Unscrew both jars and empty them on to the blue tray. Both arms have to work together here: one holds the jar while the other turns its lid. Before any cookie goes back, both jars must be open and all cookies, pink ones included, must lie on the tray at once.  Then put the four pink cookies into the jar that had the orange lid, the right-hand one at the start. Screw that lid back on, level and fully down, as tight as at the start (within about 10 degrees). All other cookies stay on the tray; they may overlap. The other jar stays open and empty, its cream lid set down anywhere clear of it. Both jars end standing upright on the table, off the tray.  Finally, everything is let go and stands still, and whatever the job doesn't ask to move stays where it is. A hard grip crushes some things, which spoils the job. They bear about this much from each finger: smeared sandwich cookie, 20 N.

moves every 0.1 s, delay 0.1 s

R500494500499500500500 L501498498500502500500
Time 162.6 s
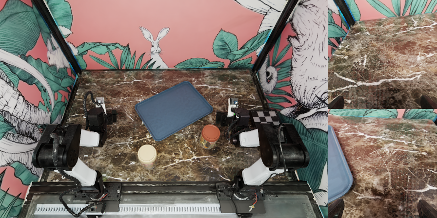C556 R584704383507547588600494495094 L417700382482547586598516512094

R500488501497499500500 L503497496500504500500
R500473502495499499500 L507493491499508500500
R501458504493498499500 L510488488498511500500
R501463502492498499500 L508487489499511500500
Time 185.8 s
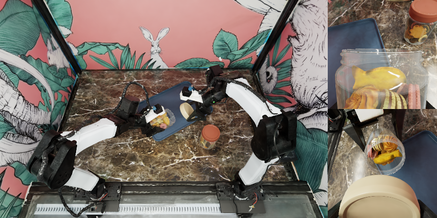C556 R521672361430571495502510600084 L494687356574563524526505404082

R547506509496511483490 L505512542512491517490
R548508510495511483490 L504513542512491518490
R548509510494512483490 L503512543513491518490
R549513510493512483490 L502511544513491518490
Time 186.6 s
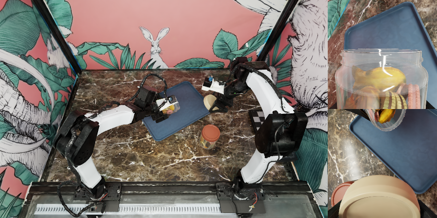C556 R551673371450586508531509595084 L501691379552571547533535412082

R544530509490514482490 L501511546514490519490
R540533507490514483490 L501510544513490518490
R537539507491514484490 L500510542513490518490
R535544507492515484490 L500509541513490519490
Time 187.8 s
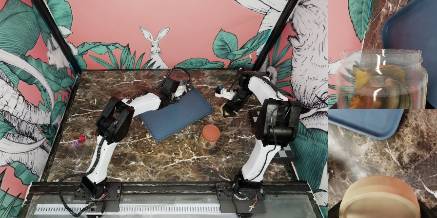C556 R582702379488599506568504574084 L511696413514563577524573436082

R528553504495513486490 L492512511499494527490
R521542500496509489490 L490513505498495523490
R515536498496507491490 L483514498495495524490
R511531498497504493490 L476515492493495526490
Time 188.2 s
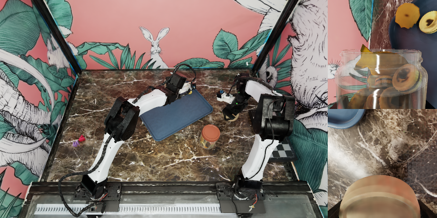C556 R588713381497600504574500567084 L513695418504561579515578439082

R509528497497503495490 L468512487493495527490
R507526493496503496490 L461510481493496527490
R506521492496503496490 L453508475493496525490
R506517492496502496490 L448500472494497523490
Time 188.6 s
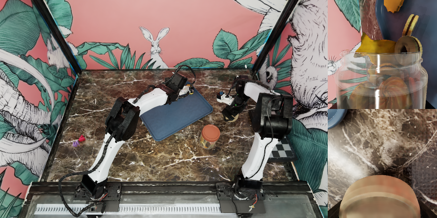C556 R589717382499600505575497566084 L507699415491567574499574433082

R506515492495502496490 L455487479498497518490
R506512491495502496514 L457478482501497515490
R506508490495502496510 L454480483501496514490
R505507490495502496509 L454488483500496514490
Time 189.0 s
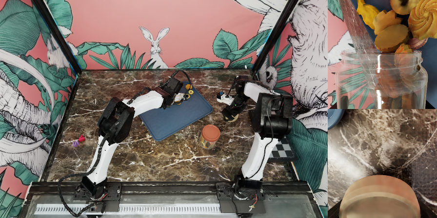C556 R589718382499600506576497565088 L498698406483569570488570429082

R505496490495502496500 L451492483500495515490
R505485490495502496500 L449493482499496516490
R505481492496502496500 L454493483500496515490
R503470490497504496500 L457491485499496515490
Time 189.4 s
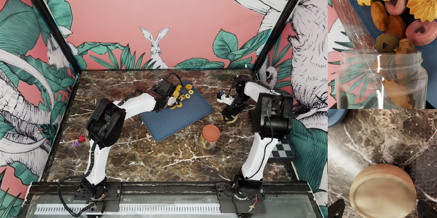C556 R589716382499600504576498565093 L487697400477569569482566427082

R500462486497505496500 L458492485499496516490
R498459484497506496500 L459496484498497517490
R495458480497508496500 L459498483496497520490
R491461475496509496500 L462498484495497522490
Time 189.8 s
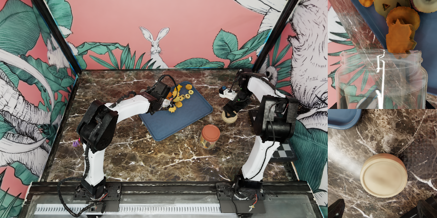C556 R589704381499600505578497562093 L479694396472567569477564427082

R487462471495510496500 L463498484494496523490
R491474477495508496500 L467501485494496520490
R489478474496509496500 L469501486493496522490
R486482469496510496500 L471501486493497524490
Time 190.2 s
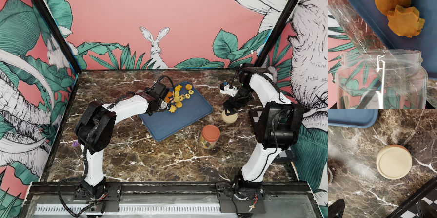C556 R585693376500600505582498557093 L474693394464565567470560426082

R482481465496511496500 L473499487492497526490
R478486460496511496500 L479498490492497527490
R478493457495512496500 L483500493492497527490
R477500455494513496500 L485506492491498529490
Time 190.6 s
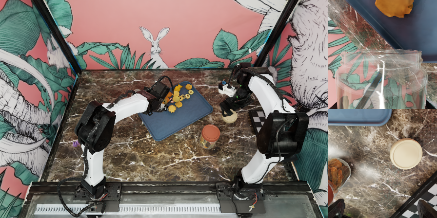C556 R578685367499600505586498550093 L471691393455562564464553423082

R485503466495511496500 L484511489490498526490
R486504468496511496500 L484508489491498525490
R484504467497512495500 L485504490492498524490
R478505461497512495500 L487501492492499524490
